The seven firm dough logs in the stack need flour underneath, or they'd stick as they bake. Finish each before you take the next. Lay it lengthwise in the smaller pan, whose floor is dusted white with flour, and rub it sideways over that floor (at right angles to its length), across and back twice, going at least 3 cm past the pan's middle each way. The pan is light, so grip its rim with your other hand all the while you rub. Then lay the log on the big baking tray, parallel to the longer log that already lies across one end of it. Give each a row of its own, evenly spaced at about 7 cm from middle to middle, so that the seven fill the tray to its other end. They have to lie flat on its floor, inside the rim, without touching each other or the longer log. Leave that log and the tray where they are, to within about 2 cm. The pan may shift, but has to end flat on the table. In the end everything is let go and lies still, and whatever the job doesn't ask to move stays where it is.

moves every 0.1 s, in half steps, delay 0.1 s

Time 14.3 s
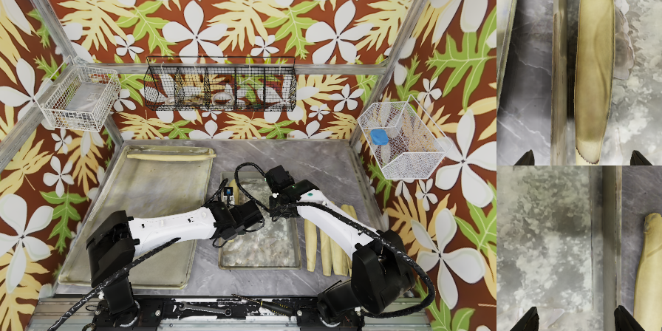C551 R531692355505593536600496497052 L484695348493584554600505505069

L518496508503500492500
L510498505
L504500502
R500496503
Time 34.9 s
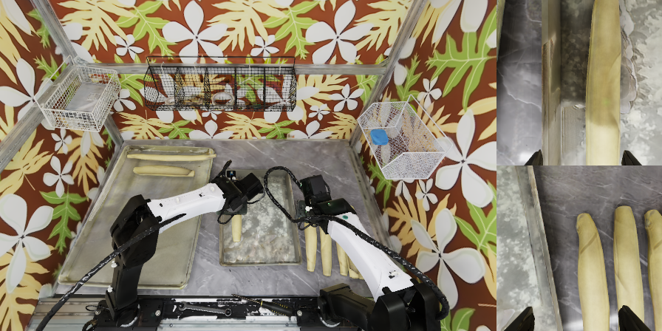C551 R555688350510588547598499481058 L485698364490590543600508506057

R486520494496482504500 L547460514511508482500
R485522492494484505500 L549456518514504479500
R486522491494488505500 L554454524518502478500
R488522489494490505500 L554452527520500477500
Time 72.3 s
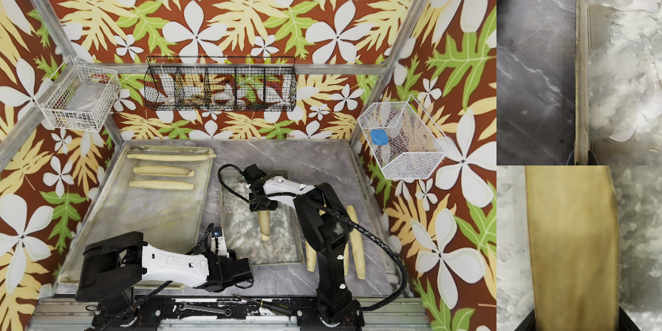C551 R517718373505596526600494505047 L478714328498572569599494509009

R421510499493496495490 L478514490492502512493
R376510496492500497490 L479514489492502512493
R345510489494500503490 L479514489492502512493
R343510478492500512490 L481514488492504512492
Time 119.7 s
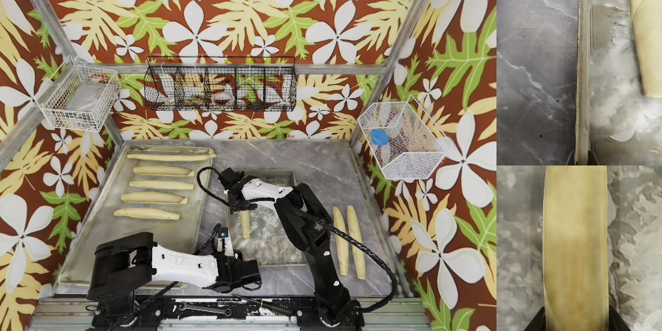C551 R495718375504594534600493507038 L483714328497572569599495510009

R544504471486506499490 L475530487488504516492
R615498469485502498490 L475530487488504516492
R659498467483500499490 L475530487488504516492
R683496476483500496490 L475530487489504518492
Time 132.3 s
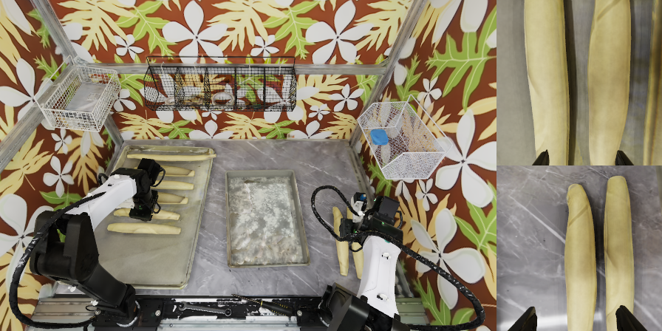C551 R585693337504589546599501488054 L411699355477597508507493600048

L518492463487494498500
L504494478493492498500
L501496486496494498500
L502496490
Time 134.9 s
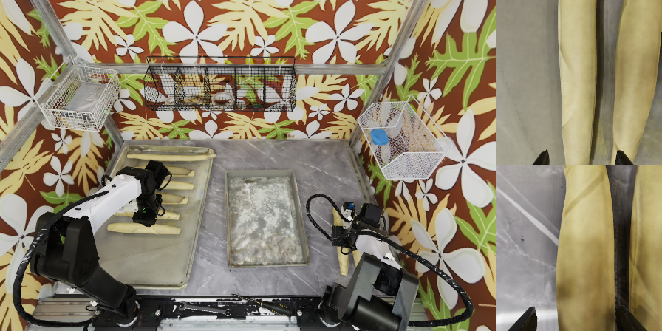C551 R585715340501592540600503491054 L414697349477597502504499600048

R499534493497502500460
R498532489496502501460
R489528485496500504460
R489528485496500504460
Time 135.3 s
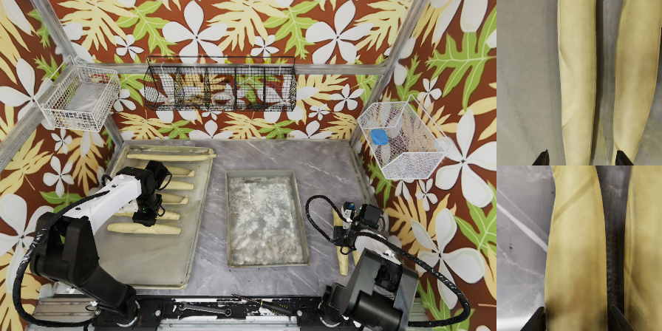C551 R586716341504591541599501490041 L414697349477597502505499600048

R489528485496500504460
R489530485496500504490
R498474504504500502490
R507418520513500496490
R502376520513500496490 L523498487503514506494
R497350521514500495490 L548498473502530511494
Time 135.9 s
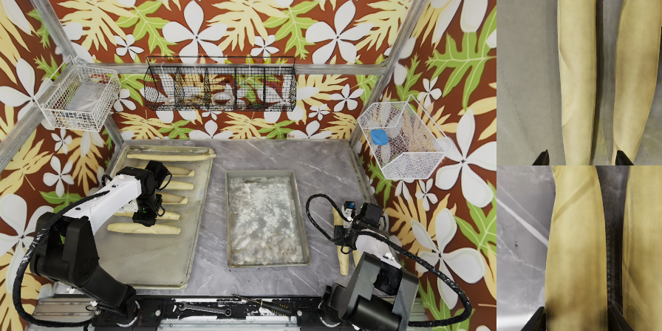C551 R586711342504591542599500490041 L415697349477597502505499600047

R445388523506498500490 L589498458505556520500
R393440518494496505490 L612500451507572529500
R350506525484496509490 L624506453510580534500
R348536532481504506490 L624512458511582539500
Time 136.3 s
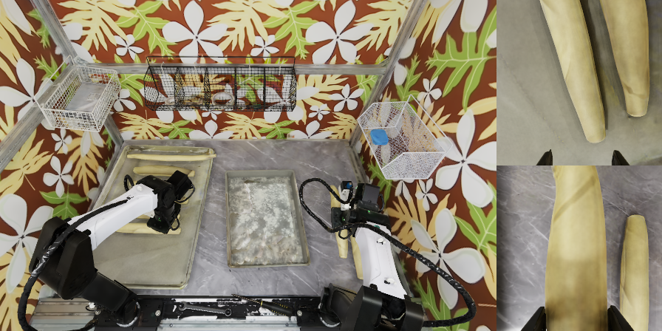C551 R575693349503587548600498498041 L432696343473596513538498593043

R359536549489512499490 L626506467521580535500
R365522562499516496490 L634496476528580531500
R367504579512518495490 L644486481537582523500
R362494589519518497490 L647484481539584519500
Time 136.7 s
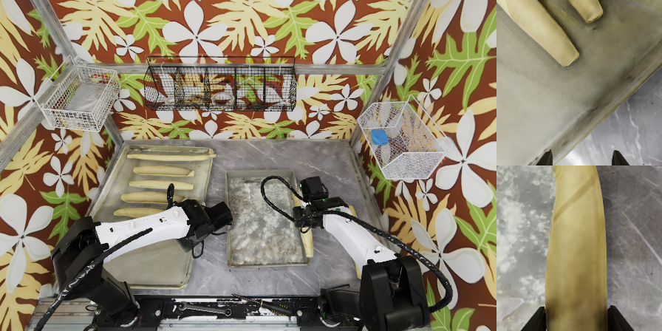C551 R547700352499594535600498507041 L456697334472590534577500564043

R359498592517516498490 L640494476540584518500
R357502586514514498490 L636498475542584516500
R360506580513512496490 L600518488535564512500
R363508572512508495490 L568538501526544508500
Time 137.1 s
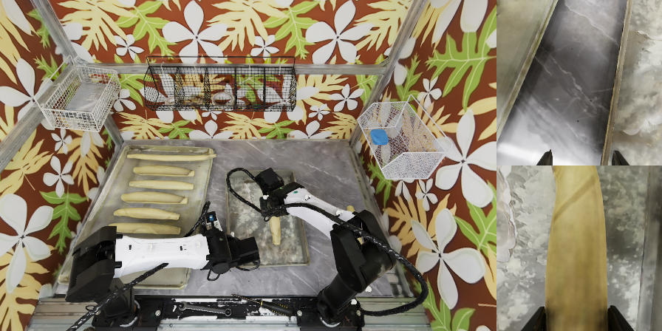C551 R520702363500593538600497508041 L478696326488581557597498523043

R394508555509508495490 L532538512519522507500
R426508540507508493490 L512528513514510506500
R473506524505510493490 L506512513511506503500
R501504516503510492490 L502508511511502503500
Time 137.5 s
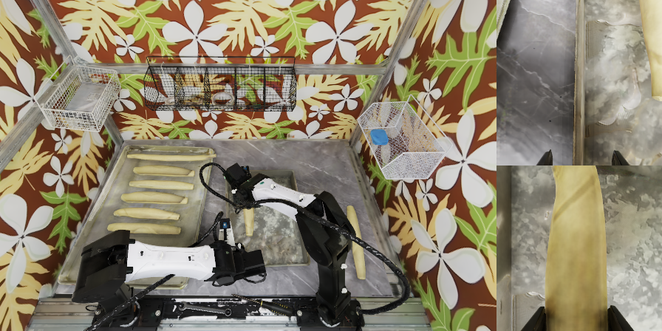C551 R500704371499591540600497509041 L484700326495578563600498509043

R515502511503508492490 L498508510510502505500
R515500511503508492490 L495510507508502506500
R512500513505506493490 L494510505507500505500
R511500515506506495490 L496508504
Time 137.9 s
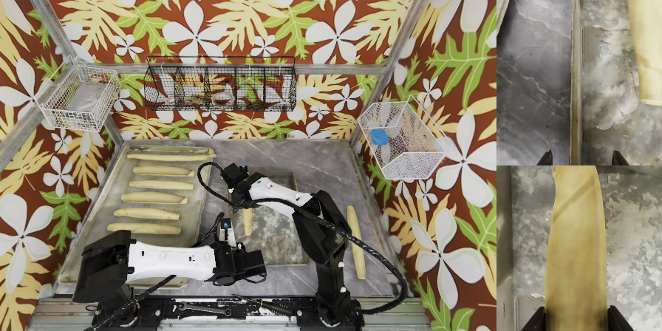C551 R499704371501592540600496507041 L485700327496576565600499508043

R508502512506504495490
R505502509504502496490
R504500507
R500498506
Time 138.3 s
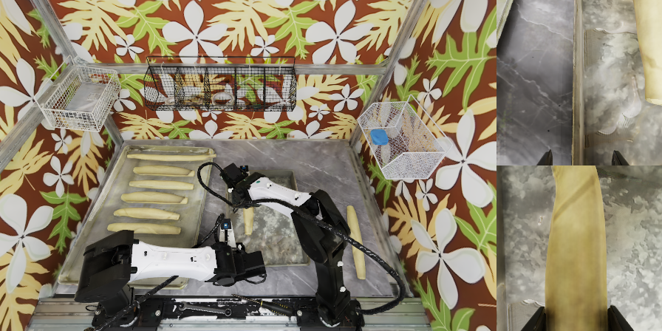C551 R501704372504591541600493506041 L484701328495574567600499509043

R498498504
R498498504
hold
hold
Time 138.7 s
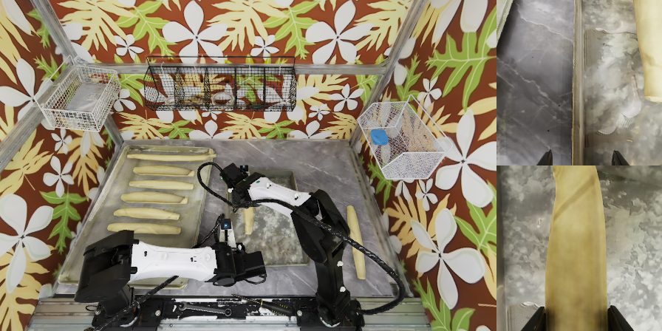C551 R501704372505591542600493505041 L484701327495574567600499508043

hold
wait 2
R497526503494500500490 L497534494498500504500
R495554507489502499490 L496566493497500508500
R501578499487502498490 L495580494497500505500
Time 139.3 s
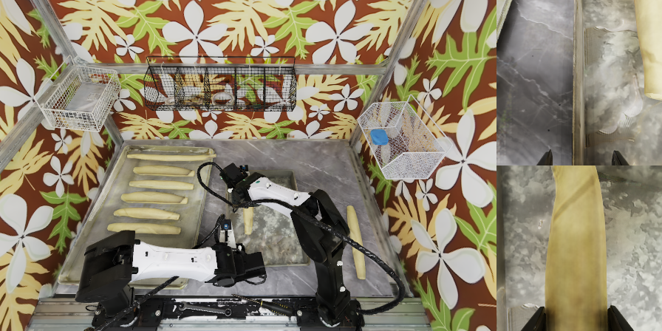C551 R500705373505591542600492505041 L484703327494574566600501508043

R508590485487500498490 L501574499
R509572484492500500490 L510548502500498492477
R508560485493500501490 L517534504501498489477
R505548488 L508526500497498494468
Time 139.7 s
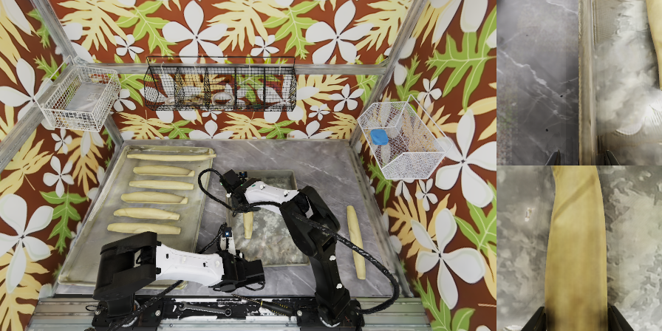C551 R500715373506592539599491505041 L483714327492574567600504508027

R508550485492500500490 L499526496496500501479
R508552482492500500490 L498526491491500502492
R508554482492500500490 L498526491491502502491
R545534484494500503490 L496528490491502502491
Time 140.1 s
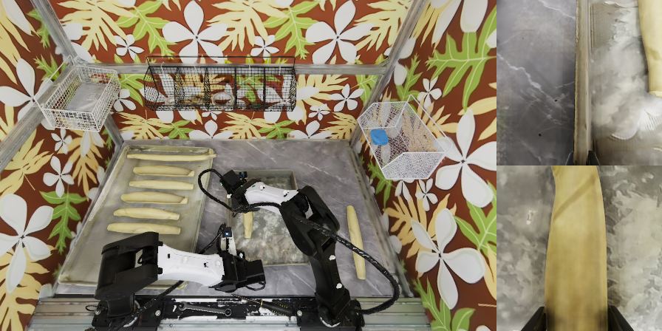C551 R500716374506591540599491506041 L483714328493573568600501510010

R580514487498500507490 L493532490491502505491
R622516487494502505490 L494528487491502502491
R658518487488500495490 L488522487490502504492
R658518487485498489490 L478518485490504509492
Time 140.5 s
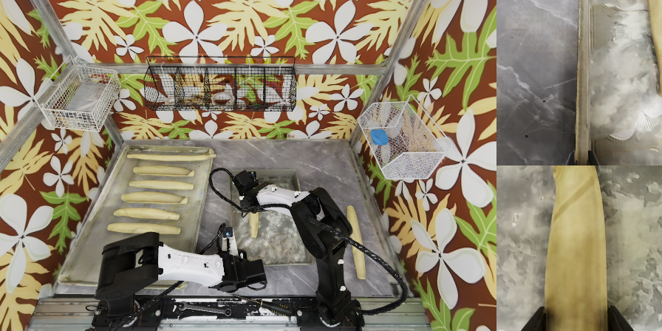C551 R509716374500591542600498504041 L486714328497572569599495510009

R645520482484496491490 L474514483488504511492
R607518476484492491490 L471510483488502511492
R575518473483492493490 L468506483490502509492
R489522475483492493490 L468506483489502512493
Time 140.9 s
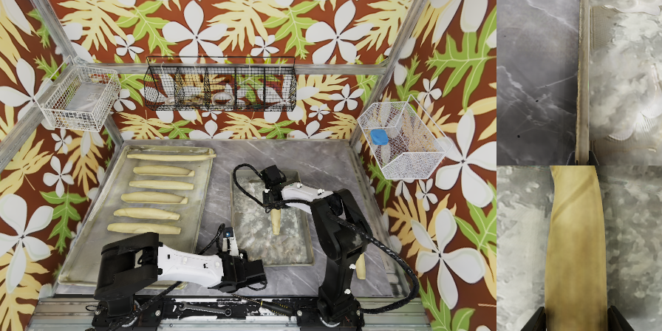C551 R528716377502592540600497502041 L487714328499572570599493509009

R418528477481494493490 L468506483489502512493
R374528476481498493490 L468506483489502515493
R343528469480498499490 L470506484489502515493
R352530455480500505490 L475506485489504515493
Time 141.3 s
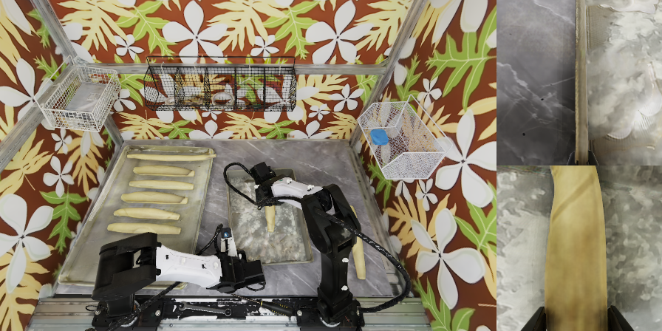C551 R519716380507592539599491504041 L486714328498572570599492511008

R368530449477502507490 L479506486489508515493
R408530448476504506490 L482506486489508515493
R435530451476502506490 L485506486491510514493
R520524447474500504490 L488506489491510514493
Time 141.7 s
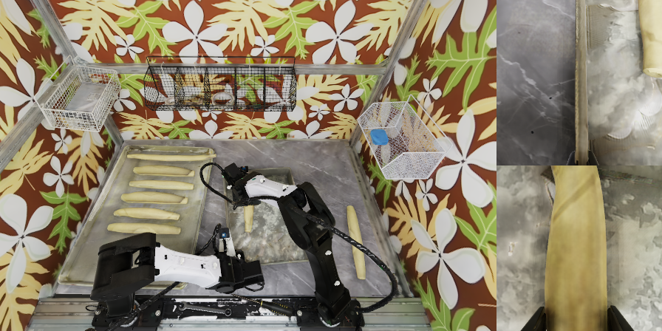C551 R500716380507592538600491503041 L484714327497572569599492513008

R592518444474498504490 L489506491492510512493
R639520445473494503490 L491506490492508512493
R668520451473494497490 L490504492495506510493
R662522462475496493490 L487506498498500507492
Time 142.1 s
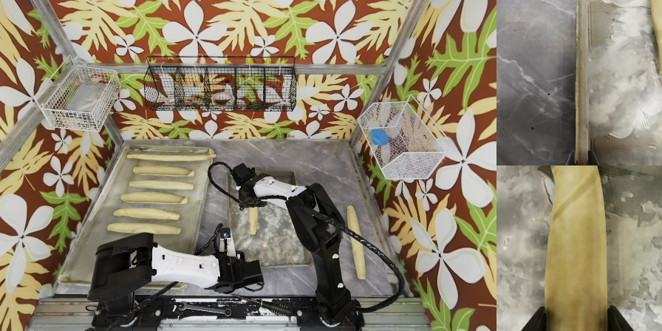C551 R509715377502594535600496503041 L485714326498574567600495508009

R645522467478496493490 L484506501501496507492
R607520466481494493490 L481504503501494507492
R580520463482494492490 L481506503503494506492
R501526472484496491490 L481506503503494506492
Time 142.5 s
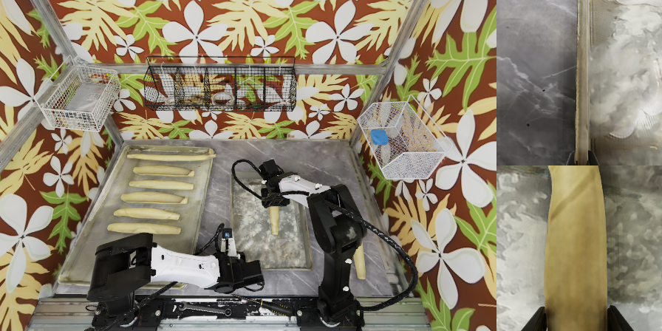C551 R527716377500595530600498505041 L486714326499575566600495506009

R435530478482502489490 L481506503503494506492
R388530477481504490490 L481506503503494506492
R357530473483504496490 L484504503503496506492
R356530463484504503490 L494504503
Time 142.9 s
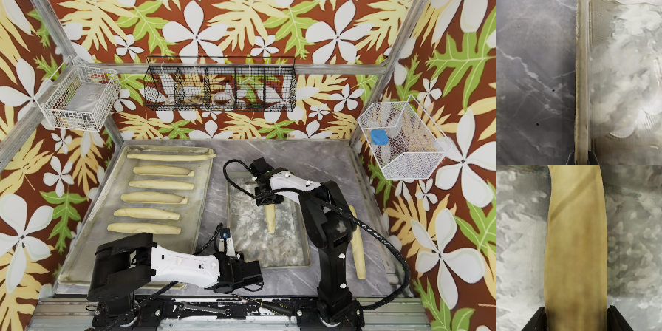C551 R519716379508596529599490506040 L483714326496575566599497510009

R361530453481506509490 L507504502
R389532452478504512490 L513504502
R415532450475502511490 L514504501500506497492
R463518444482498510490 L520502501500506497492
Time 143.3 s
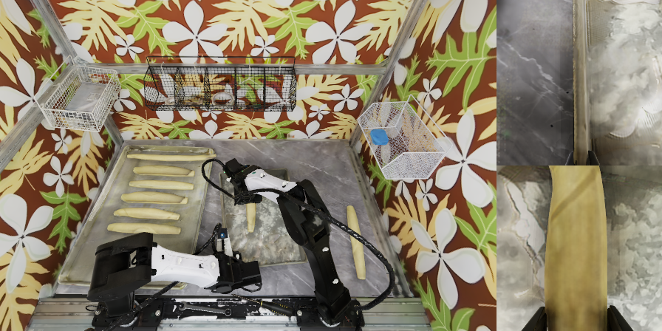C551 R502715380511595530599488502040 L481714326493574567599499512010

R493502439488496511490 L523498501499506496492
R499504439490494509523 L525494501500506494492
R499506442487494506523 L527492503500506494492
R495508453484494503521 L528490501500506494534
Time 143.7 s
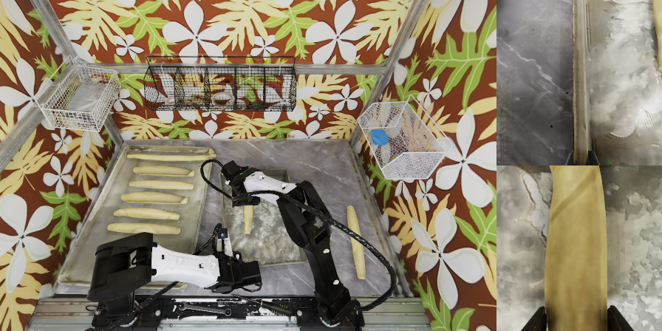C551 R501715377507595530600492502051 L481714326493574567599499512010

R499510460486496502500 L530488503499506493534
R494454473491496505500 L539460505501500483524
R488398484495496507500 L556440503500496467500
R530372462497500505500 L555414501500492465500
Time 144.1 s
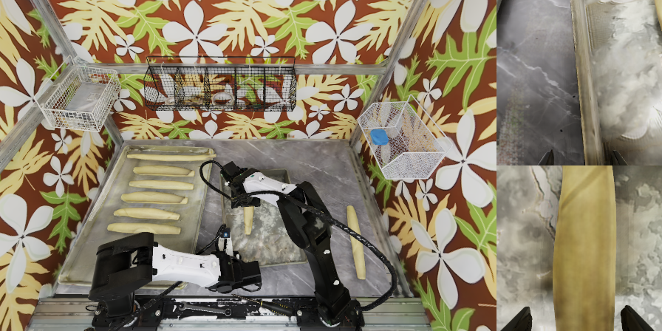C551 R500714376506596529600493503061 L479713326489574566599511504041

R574370436496502504500 L554388506504488459500
R643422401494506500492 L566376546504486456515
R683476392496508496492 L574378582501486456515
R701514395500508497495 L581408629494486460508
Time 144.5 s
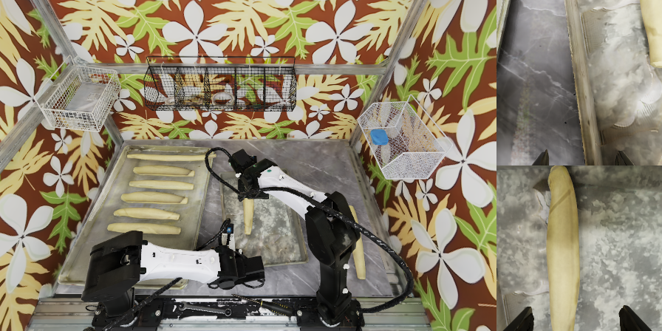C551 R510693370502593536600498500057 L481705327488577563599514501052

R686516411507506502500 L582434657489486464500
R670506425515504505500 L587454669486490467500
R661502433518502508500 L590456666486494467500
R633506442514496506500 L586446646490496466500
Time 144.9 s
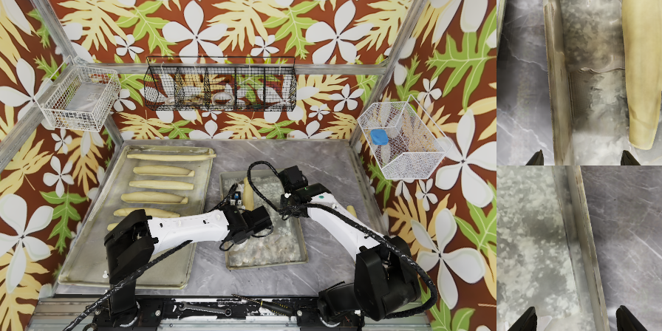C551 R545693356508591541599497487054 L487700349486585551599514504056

R607510449510492505500 L581438629495496464500
R548516467501484504500 L564442583505494466500
R507522478496482504500 L550448549510490469500
R481524485493482507500 L540452529516488470500
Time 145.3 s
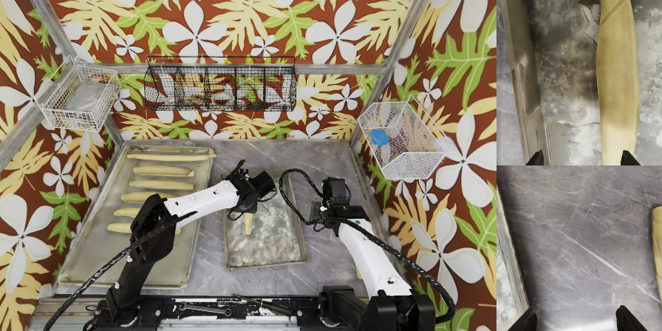C551 R565691351511587549598498481054 L492699365488590541599513499056

R478526485493484507500 L545448532519484467500
R481526482491488508500 L550446538523482463500
R483528481490490507500 L552444540523482463500
R487522482491494505500 L548448538523482466500
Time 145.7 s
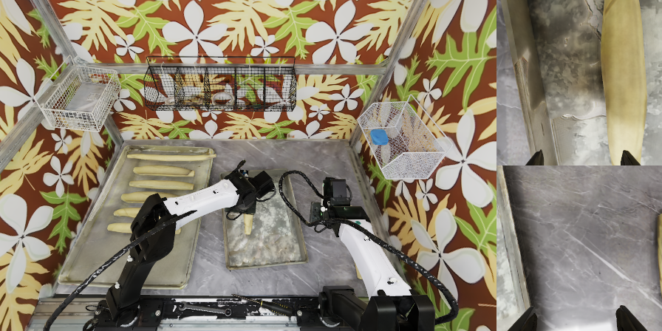C551 R564692351508587549599499486054 L492699364488591539599515497056

R491514487494496503500 L541456533520482468500
R495508491 L531468526517484474500
R496504493 L522474518514488479500
R499502496 L515478514511492485500
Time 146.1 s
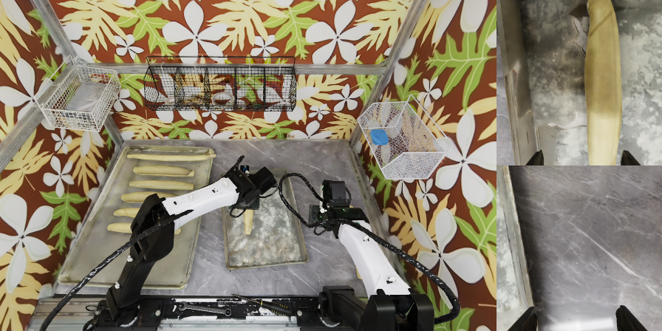C551 R563694350505588547599501488054 L496696368494590544600505503056

R499502496 L507480507508496490500
L500488503
L497498500
L493508498
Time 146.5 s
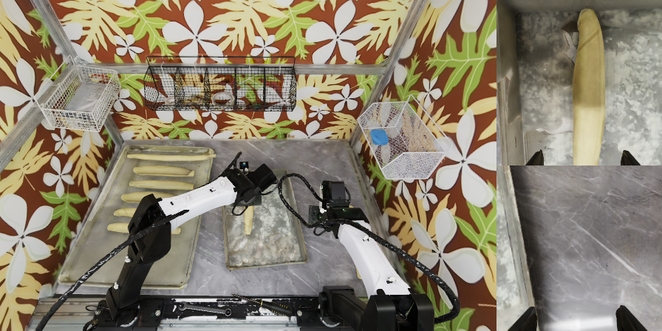C551 R562694349505589546599501488054 L498692369499588548600498506056

L492510497
L495508497
L497504500
hold
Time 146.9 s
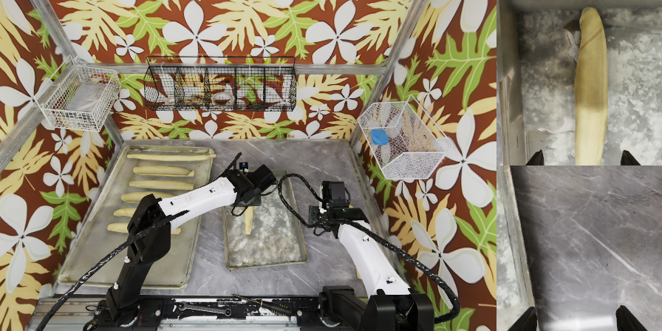C551 R562694349505589546599501488054 L498693369498588548600499506056

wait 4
R472494517501498501500 L486498470504498502486
R442490534503496500500 L473494441508498500486
R399490553503496497500 L461494400513494499492
R377486570506500497500 L465484383523490493500
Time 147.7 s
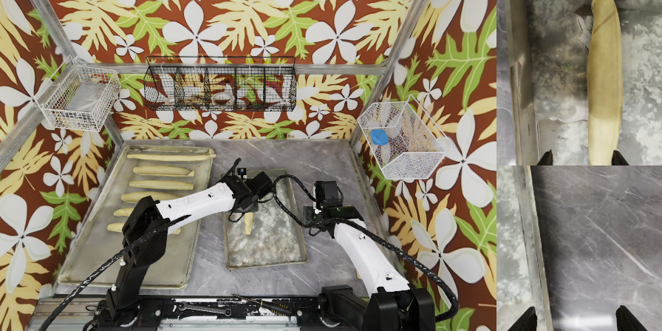C551 R555695350502589545600500494054 L493696362494588547600504504043

R366484578510504496500 L465486378529486490500
R365484581511508498500 L463496378530484489500
R367484582513510496500 L462504383529480490500
R364486582513510496500 L462510386529478490500
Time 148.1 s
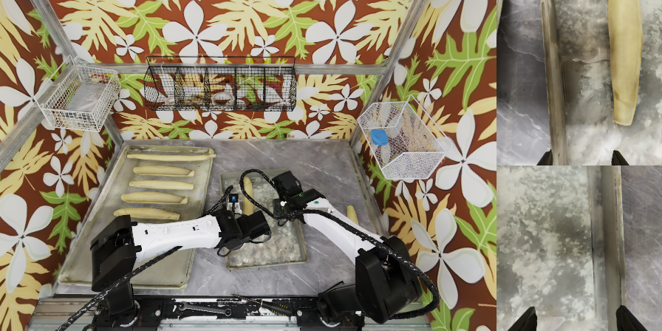C551 R531695359501590544600497503054 L487695338494582556600505504043

R367488577510508496500 L473526422525478491500
R372494570509508495500 L475544455519480494500
R401498554506508495500 L479536489512482495500
R428502540505508493500 L484524506507484496500
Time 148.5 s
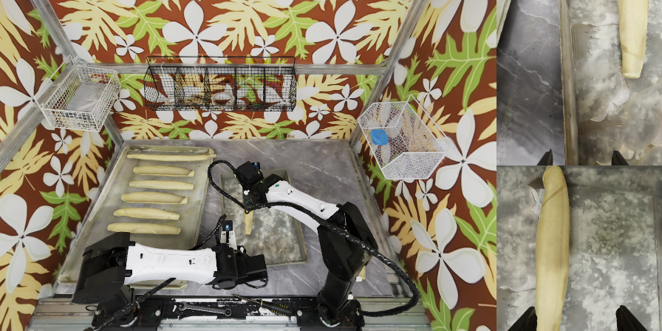C551 R506694370500588547600497506054 L484699324494576564600501508043

R471502521502508493500 L494514508504490499500
R495500515502508493500 L495512507503492500500
R508502512500508494500 L494512505501494501500
R508502512502508496500 L493512504
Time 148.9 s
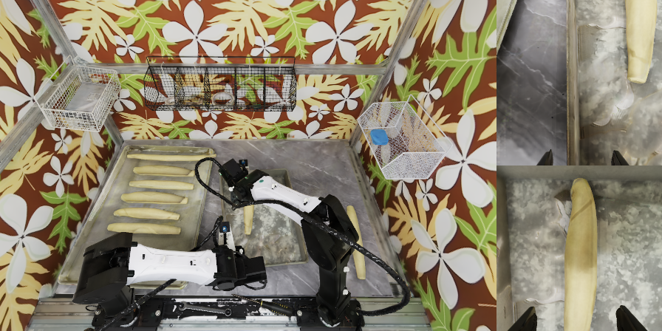C551 R499694372502588548600495506054 L484700324494575565599499511043

R504500513502508496500 L494510503
R505502514502506496500 L494508503
R504502510503506497500 L494506503
R505502506 L496504501
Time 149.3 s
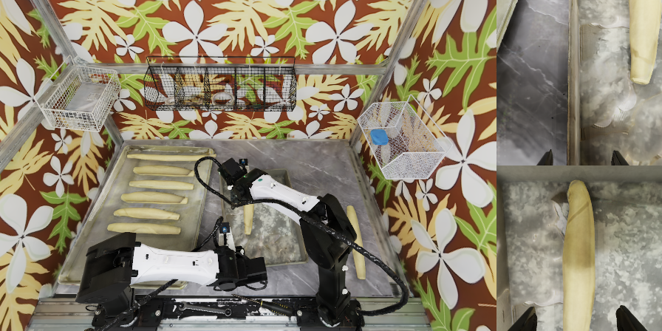C551 R500694373504588548600494504054 L484701324492575566599499513043

R504502504 L496502501
hold
hold
hold
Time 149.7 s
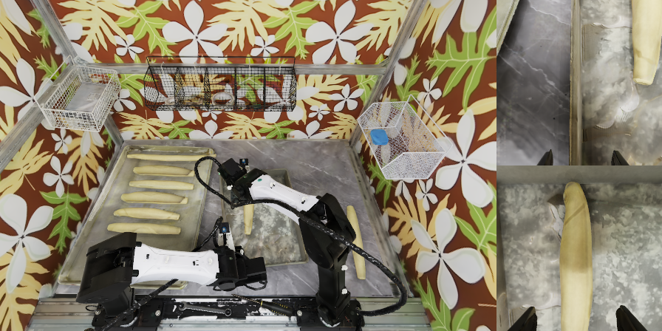C551 R500695373505587548600493502054 L483701324492575566599499513043

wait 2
R503536503493500498500 L496530501500500506500
R507572505485500495500 L491560502500500508500
R507598510483500496500 L491576502500500508500
R506606513483500499500 L499574501
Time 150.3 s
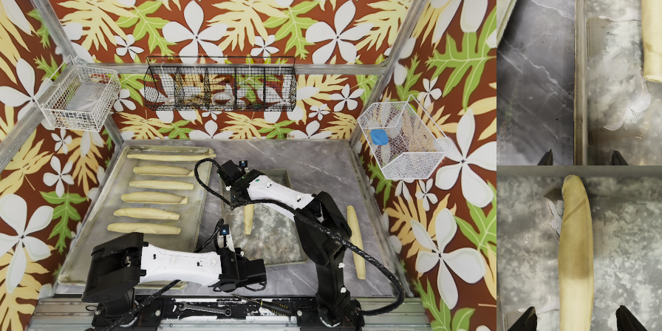C551 R500700374507589545600491502054 L481707324488575565599504514043

R502590511489498502500 L510550502500500494477
R498576504493498504500 L514534504500500492477
R493558498496496504500 L510524499499500496468
R493546495497496505500 L502522493496502501480
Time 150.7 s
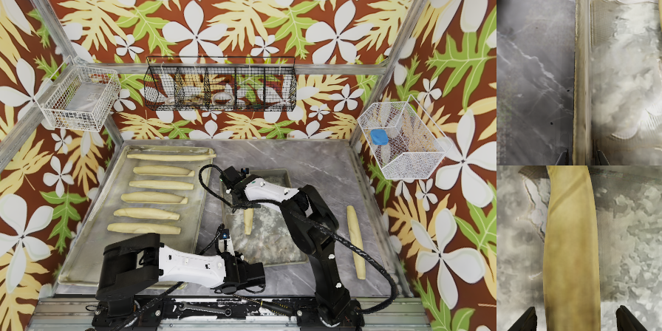C551 R502714376510591540599489500054 L482714326489573567599502515015

R496536496498496504500 L499520490493504504491
R497534494498496504500 L495520488493504507491
R499530493497496503460 L495522488493504507492
R499526493496496501460 L495526488493504507492
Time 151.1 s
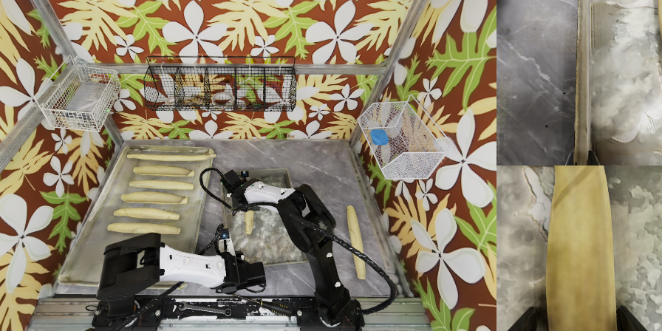C551 R502718376509590542599490500048 L482714326490573568599499516010

R496524490494494503460 L494526487491506508492
R495524488493494504460 L494526487491506508492
R479524476493484504460 L494526487491506508492
R462524464494476505490 L494526487491506508492
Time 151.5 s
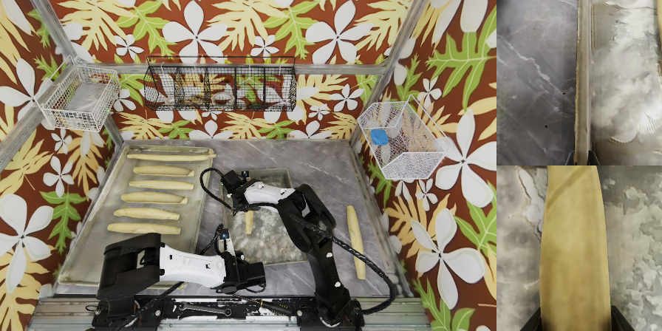C551 R502718377510590542599489500042 L482714326490573568599499517010

R441514464498476507490 L494526487491506508492
R422502468500478508490 L494526487491506508492
R475496460494480508490 L494526487491506508492
R542490460488486508490 L494526487491506508492
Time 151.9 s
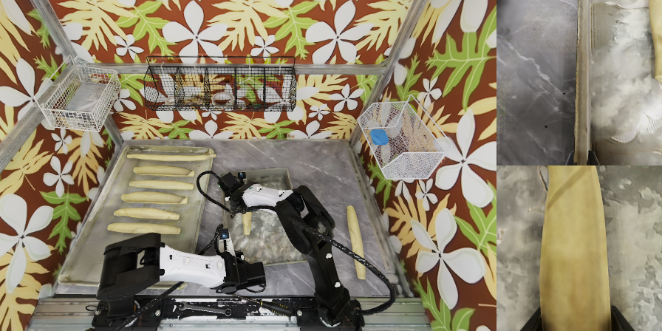C551 R498718375508589544599489505042 L482714326490573568599498517009

R606494472485492508490 L494526487492506510492
R648494480483492505490 L494526487492506510492
R655496495484494501490 L488526487489506512492
R646498498487494498490 L482526486489506515492
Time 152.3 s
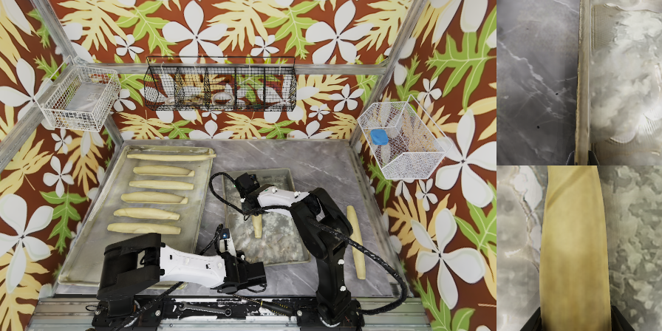C551 R512718373502592540600494508042 L484714327492572568599495516009

R599496497490492498490 L479524486489504515492
R567496491492492497490 L478524485489504515492
R478500493492492497490 L475524485491504516492
R410504492492494497490 L475524485491504516492
